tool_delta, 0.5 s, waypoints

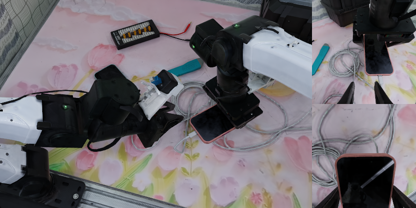R 165 603 349, 18 98 6, 50 -4 -86, 73. L 31 561 320, 78 48 40, 48 -5 -88, 29. Camera 720, -1 85 52, 100 1 0

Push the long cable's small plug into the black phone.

R484571526500500515458 L514501470502498499501
